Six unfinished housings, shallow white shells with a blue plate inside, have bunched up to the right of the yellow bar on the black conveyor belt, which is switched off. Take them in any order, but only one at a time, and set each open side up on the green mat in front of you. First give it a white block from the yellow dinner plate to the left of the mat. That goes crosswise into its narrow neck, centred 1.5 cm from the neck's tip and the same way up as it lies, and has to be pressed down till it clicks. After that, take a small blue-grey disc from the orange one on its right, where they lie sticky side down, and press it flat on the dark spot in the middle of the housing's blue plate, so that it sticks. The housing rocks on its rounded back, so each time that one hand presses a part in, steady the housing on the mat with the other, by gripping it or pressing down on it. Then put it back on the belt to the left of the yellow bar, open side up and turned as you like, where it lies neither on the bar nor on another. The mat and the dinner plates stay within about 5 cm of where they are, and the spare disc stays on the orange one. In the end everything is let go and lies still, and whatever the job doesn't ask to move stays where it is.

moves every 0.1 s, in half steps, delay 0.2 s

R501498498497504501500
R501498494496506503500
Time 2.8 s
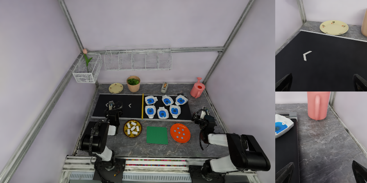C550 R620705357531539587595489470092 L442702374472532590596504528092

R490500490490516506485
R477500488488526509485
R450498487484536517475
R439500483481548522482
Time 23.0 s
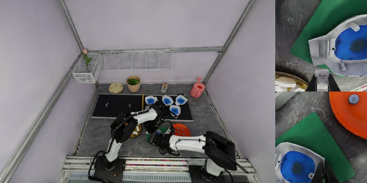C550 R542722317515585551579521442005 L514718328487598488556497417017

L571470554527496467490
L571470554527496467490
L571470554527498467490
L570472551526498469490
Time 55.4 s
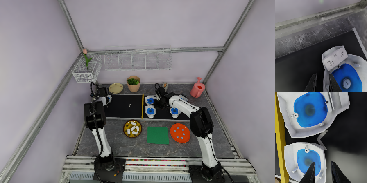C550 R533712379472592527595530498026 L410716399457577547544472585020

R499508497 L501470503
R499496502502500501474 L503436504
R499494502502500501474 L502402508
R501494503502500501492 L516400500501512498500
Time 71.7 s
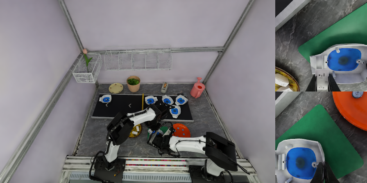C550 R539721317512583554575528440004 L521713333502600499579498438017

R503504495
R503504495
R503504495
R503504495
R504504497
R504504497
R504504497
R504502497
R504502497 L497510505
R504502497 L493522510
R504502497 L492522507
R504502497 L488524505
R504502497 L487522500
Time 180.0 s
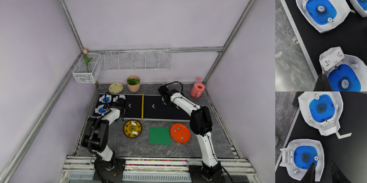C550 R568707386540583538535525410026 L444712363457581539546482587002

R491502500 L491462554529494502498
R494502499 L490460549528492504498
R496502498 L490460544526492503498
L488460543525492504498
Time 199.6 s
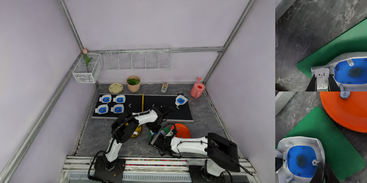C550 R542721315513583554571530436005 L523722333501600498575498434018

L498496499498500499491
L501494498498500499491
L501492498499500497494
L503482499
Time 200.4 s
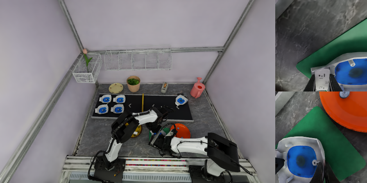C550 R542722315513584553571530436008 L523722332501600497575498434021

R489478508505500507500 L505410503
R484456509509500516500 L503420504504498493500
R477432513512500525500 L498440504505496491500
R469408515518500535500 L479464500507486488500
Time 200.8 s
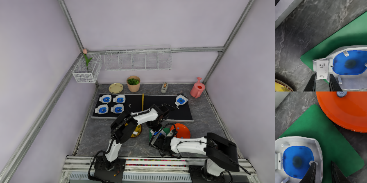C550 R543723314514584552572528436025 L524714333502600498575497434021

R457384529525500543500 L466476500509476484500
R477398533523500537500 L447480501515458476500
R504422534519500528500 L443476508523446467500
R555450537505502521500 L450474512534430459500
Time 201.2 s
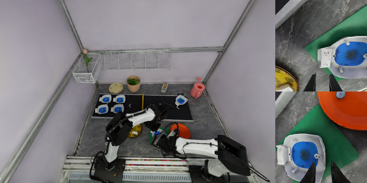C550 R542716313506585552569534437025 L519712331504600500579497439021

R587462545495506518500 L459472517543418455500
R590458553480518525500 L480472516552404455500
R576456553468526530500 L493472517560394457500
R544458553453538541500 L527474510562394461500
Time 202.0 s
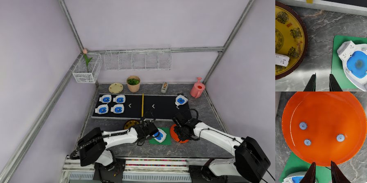C550 R568712322498599514539514409025 L509711323513588546599483504021

R475502550483540543500 L548490517532454483500
R480504541499526527500 L519494519522470489500
R483502541509516516500 L502496517516480495500
R488490543519510508500 L499490515511488497500
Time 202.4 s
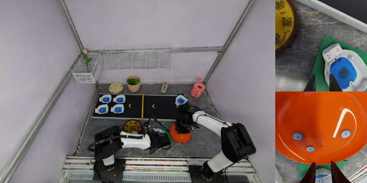C550 R568716326476597490514493401025 L518713321504579561593475526021

R493484546520508504500 L501490512510492499500
R497480548521508502500 L501490510508496498500
R498480549521508500500 L501490510507498499500
R499480547521508500500 L502490508507498499500
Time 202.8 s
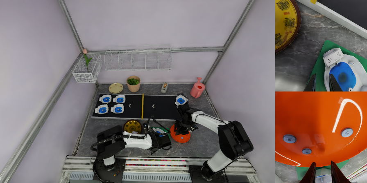C550 R566718325471595488512491401025 L518714322502577563591473531021

R501480548521508500500 L501490507507498499500
R501480544521506500500 L501492507506498501500
R501480537517504498500 L502494505
R501480528514502499500 L504494502
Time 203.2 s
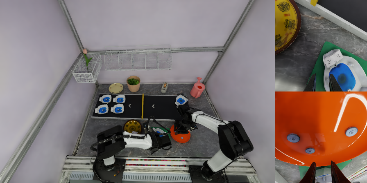C550 R566718327470595490510493401025 L518713323501576565591472531021

R500484516510500499500 L504496502
R501490507 L503500499
hold
hold
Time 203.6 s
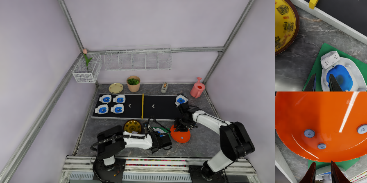C550 R566716331470595497508500400025 L519712323501575566591471531021

R500502496
R500502496
R500502496
R500502496
R500502496
R500502496
R500502496
hold
R499516502 L504510497499500497500
R499530506502500501500 L507518495498502495500
R498542504 L507528495
R500552496497500501500 L505536496496502498500
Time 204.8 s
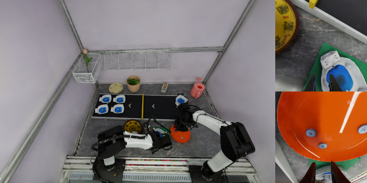C550 R566715332470595499508501400025 L519713323501575566591471531021

R502544492 L500538496
R502532496 L500532496
R502526496496500498500 L499528497
R504530493 L499528497
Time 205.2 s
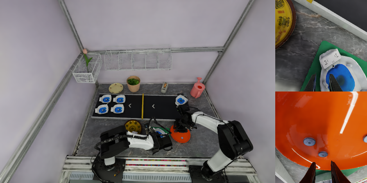C550 R566720331470595498508501400025 L520716323502575566591471530021

R507532488493500496500 L497528496
R508532486493500496500 L494526494
R506528489493500496500 L493520496
R505524491495500497500 L493516496
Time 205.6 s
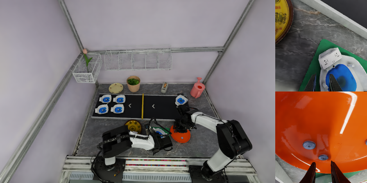C550 R566721331471596498508500400025 L521718324502575566591470530021

R505522491 L493516496
R504520493 L491516495
R505518491 L489516494
R505518491 L491512495
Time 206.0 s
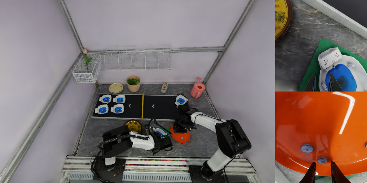C550 R566722331471596497508499400025 L521719324503575566590470530021

R504516493 L497508496
R503512495
R503512495
R503512495
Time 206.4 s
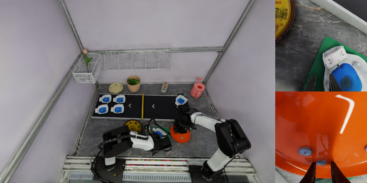C550 R566723330471596496508499400025 L520720323503576565591470530021

R503510495
R503510495
R503510495
R503510495
R503510495
R503510495
R503510495
R503510495498500499485 L499500502502498501478
R503510495498500499485 L499498502502498501478
R502510492496500498492 L499498502502498501494
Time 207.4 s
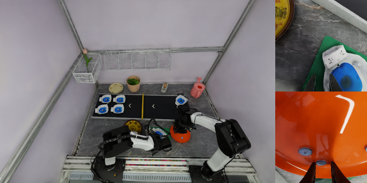C550 R566723331471596497508499400022 L520721323503576565591471530014

R504510493
R506504494
R504500493 L501500503
R504466493496500498507
R504432493
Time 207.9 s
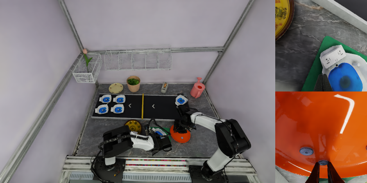C550 R566723331471596497508499400014 L520721323503576565591471530002

R500416491496492498500
R493406496503484499500
R466426486506458501500
R444450474506434501500
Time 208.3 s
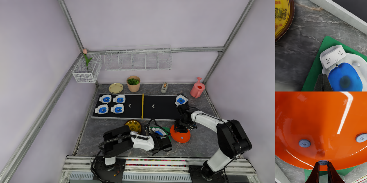C550 R566718330472596494509496400014 L520720323502575566590470531002

R395466459505410503500
R361476454507400504500
R354486460506418506500
R362488464506442506500
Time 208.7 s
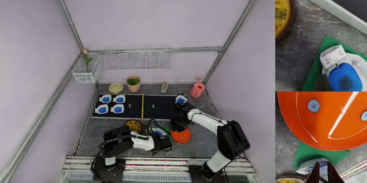C550 R555712327475596488540499408014 L521720323502575566590470531002

R408494477504468505500
R440500488503484504500
R471498495501494503500
R482494504
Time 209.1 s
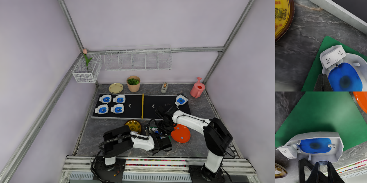C550 R536714320479596482567501426014 L521720323502575566590470531002

R485486508504500505500
R485482508504500505500
R485482506504500505500
R485482506504500505500
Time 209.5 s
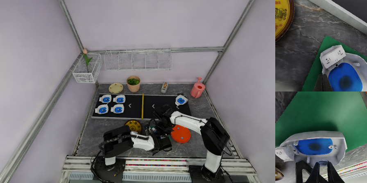C550 R535716320480596481568500427014 L521720323502575566590470531002

R485482506504500505500
R485482506504500505500
R491486504
R495490502
R498492499
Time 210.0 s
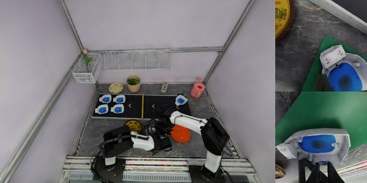C550 R533715320479596482569501427014 L521720323502575566590470531002

R498492499
R500492500
R499492502
R500494500
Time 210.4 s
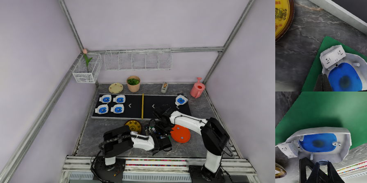C550 R533715320479596482568501427014 L521720323502575566590470531002

R500496500
hold
hold
hold
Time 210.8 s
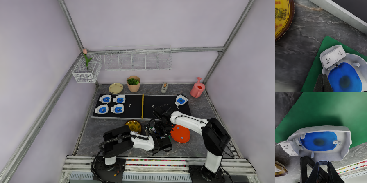C550 R533714320478596483568502427014 L521720323502575566590470531002

hold
R500508509500500496500
R499516518502500492500
R498526521502500492500
R499544518500500491500
R506556506496500491500
R508556502496500491500
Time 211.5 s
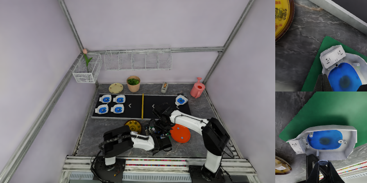C550 R532713323478596485568504427014 L521720323502575566590470531002

R509544500497500494500
R511540497495500493500
R515538494496500491500
R515540494496500491500
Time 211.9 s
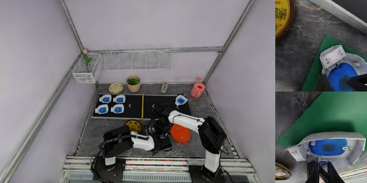C550 R531716324478597485568504427014 L521720323502575566590470531002

R515540492494500490500
R515542492494498490500
R515542492494500490500
R515542492494500490500
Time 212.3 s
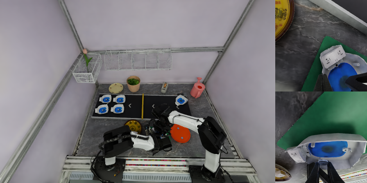C550 R531717324479597485568504427014 L521720323502575566590470531002

R515538492494500490500
R515538492494498490500
R515536492493498492500
R514534491495500493500
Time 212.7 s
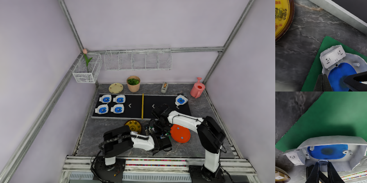C550 R531718324479597485568503427014 L521720323502575566590470531002

R514534491495500493500
R514532491495500493500
R513526493495500493500
R508516498
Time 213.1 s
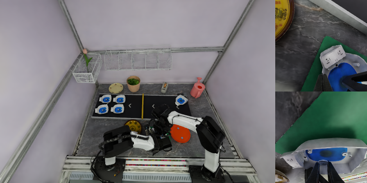C550 R532720323480597484568502427014 L521720323502575566590470531002

R504508500
R504508500
R504508500
R504506500
R504506500
hold
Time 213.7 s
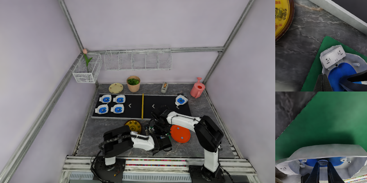C550 R532722323482597483568500427014 L521720323502575566590470531002

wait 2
R512516491497498494500
R523534483493498487500
R527540480492498485500
R533548477490498481500
R532548479492500482500
R532546479492500482500
R521530486494500490500
R510512494496500495500
R506506497496500498500
R501500498500500500500
R499482497500500500518
R499464497500500500518
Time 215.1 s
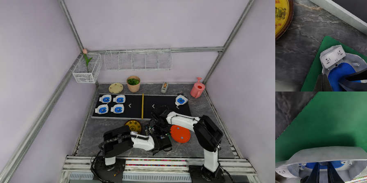C550 R533723322482597482568499427014 L521720323503575566590470531002

R499422502500500500511
R493380510
R500374516507494504500
R514388517510486503500
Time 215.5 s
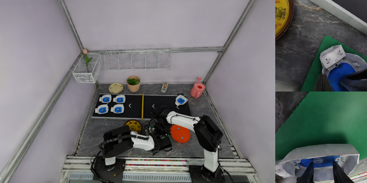C550 R534720322486597480568495427031 L521720323503575566590470531002

R547422539516466495500 L498498499
R569448569525450491500 L498496499
R593458614540434490500 L498464499
R606462641550422491500 L497430501
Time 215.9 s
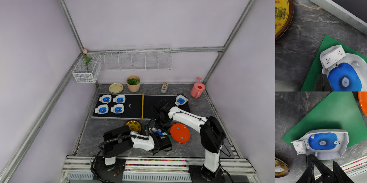C550 R536708327488598485574499433031 L521720323503575566590470531002

R610460657557414495494 L494396506
R605456668564408500494 L500364516505498496498
R598452671569406508495 L486384547507490495498
R596448668571404511500 L465420574506482497498
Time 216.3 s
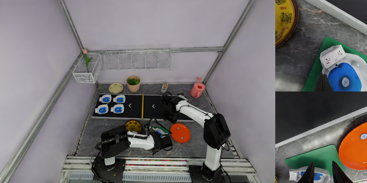C550 R555707346497600501591503459027 L520714322501578563591474531002

R592444666572406518500 L427458618505466503498
R585440666573404526500 L414472647506458501498
R578440663569408533500 L412470666510454499498
R570446661565412535500 L415472674510452499498
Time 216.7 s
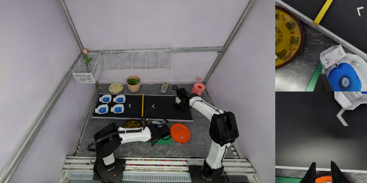C550 R577707368489597522599512497024 L513705334493578562587474543002

R555452646558420536500 L418478676510452499498
R542452625551430537500 L417478678512452499498
R525448597542440532500 L416476673511454501498
R515446577536448531500 L415476666510454503498
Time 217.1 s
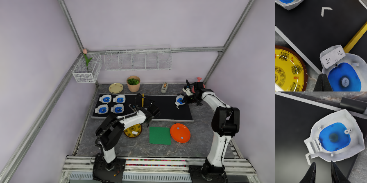C550 R596706391467587537592522532024 L496705360474578556571476567002

R502450551526456528500 L426478646510460503498
R495456534520464527500 L434480626510464503498
R491460520514470524500 L452492590510474503498
R493464517513476523500 L467500566511480501498
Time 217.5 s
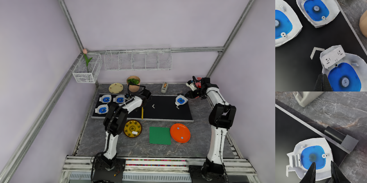C550 R604704405452578540582524552024 L484705386461578549552475581002

R494466515515482519500 L477510535510488503498
R492472514514486517500 L486512522510492503498
R487484507512490516500 L490500518512494502498
R485494510514492512500 L490496518512494502498
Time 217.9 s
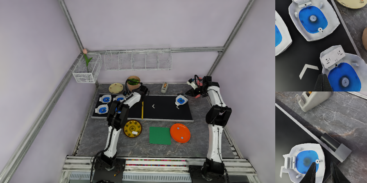C550 R606704410445574538576525560024 L480709394457578545546476585002

R485506503511492513500 L490492518512494502498
R488488509517494511500 L490490518512494502498
R490454519525494509500 L489490517512494504498
R490436522525494509500 L490490515510494503498
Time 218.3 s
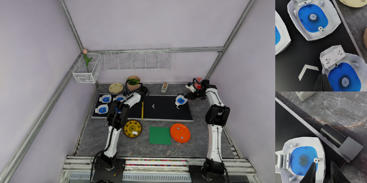C550 R605716407442575532574532559024 L480710394457578545546476585002

R490424522526494507500 L488490514510494503498
R490424519523494508500 L489492512507494504498
R490424519523494508500 L491492509505496503498
R490426518523496508500 L495496504
